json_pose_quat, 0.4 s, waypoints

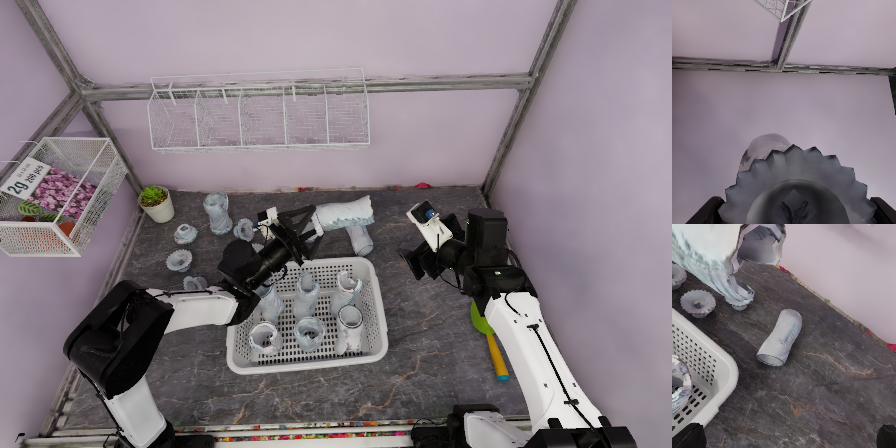R 348 -232 262, 75 45 -49, 60 -77 22, 88. L 396 -14 272, 63 -75 21, -6 22 97, 70. Camera -116 -50 876, 64 -1 -77, -3 -100 -1
{"right": {"position": [0.348, -0.232, 0.262], "rotation": [0.070, -0.796, -0.334, -0.500], "gripper": 0.088}, "left": {"position": [0.396, -0.014, 0.272], "rotation": [0.742, 0.580, 0.243, 0.229], "gripper": 0.070}}

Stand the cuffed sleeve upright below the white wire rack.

{"right": {"position": [0.360, -0.225, 0.263], "rotation": [0.136, -0.789, -0.171, -0.574], "gripper": 0.089}, "left": {"position": [0.397, -0.013, 0.276], "rotation": [0.749, 0.571, 0.244, 0.232], "gripper": 0.029}}
